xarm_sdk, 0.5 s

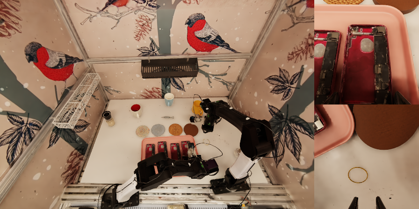R 305 -259 101, -2 0 -100, 87 -50 -1, 21. L 173 -120 28, 68 -4 -74, -5 -100 0, 66. Camera -104 80 863, 67 -4 -74, -11 -99 -4
right.set_servo_cartesian([304.9, -259.0, 100.8, -179.2, 0.3, 60.1])
right.set_gripper_position(193)
left.set_servo_cartesian([173.3, -120.2, 27.7, 179.6, -42.6, -2.5])
left.set_gripper_position(605)

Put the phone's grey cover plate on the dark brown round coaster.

right.set_servo_cartesian([265.5, -126.2, 113.3, -179.9, -2.7, 58.4])
right.set_gripper_position(192)
left.set_servo_cartesian([136.3, -8.4, 71.0, 178.9, -45.0, -16.9])
left.set_gripper_position(233)
